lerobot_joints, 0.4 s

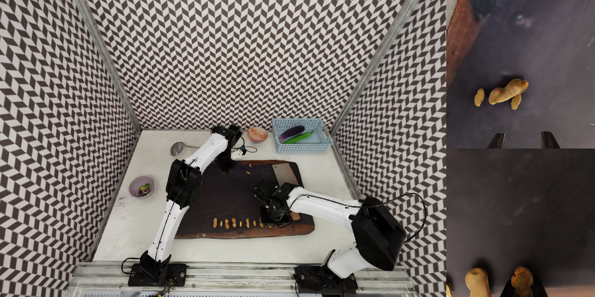R joints 46 91 54 -52 1 43, 184 -119 46, 0 0 -100, 4 -100 0, 13. L joints -30 138 129 -80 0 25, 413 69 80, 2 -1 -100, -82 -57 -1, 29. Camera -101 74 865, 63 0 -77, 1 -100 1
{"right_j1.pos": 45.7, "right_j2.pos": 91.5, "right_j3.pos": 54.4, "right_j4.pos": -52.2, "right_j5.pos": 0.6, "right_j6.pos": 43.1, "right_grip.pos": 14, "left_j1.pos": -30.3, "left_j2.pos": 137.7, "left_j3.pos": 129.2, "left_j4.pos": -79.5, "left_j5.pos": -0.2, "left_j6.pos": 24.9, "left_grip.pos": 30}

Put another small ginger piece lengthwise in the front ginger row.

{"right_j1.pos": 45.7, "right_j2.pos": 91.5, "right_j3.pos": 54.4, "right_j4.pos": -52.2, "right_j5.pos": 0.6, "right_j6.pos": 43.1, "right_grip.pos": 0, "left_j1.pos": -30.4, "left_j2.pos": 137.6, "left_j3.pos": 128.6, "left_j4.pos": -79.0, "left_j5.pos": -0.3, "left_j6.pos": 24.8, "left_grip.pos": 30}
